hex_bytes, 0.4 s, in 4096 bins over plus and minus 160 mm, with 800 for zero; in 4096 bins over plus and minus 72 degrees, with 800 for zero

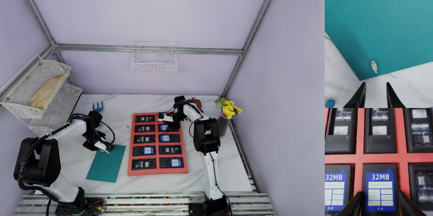R 55 822 545, -56 83 -5, -5 2 100, 55. L -330 802 387, -1 100 -1, -41 -1 -91, 31. Camera 862, 3 76 65, 100 -3 0

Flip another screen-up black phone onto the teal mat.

8597FC7998047FE813930800800800800800800A97
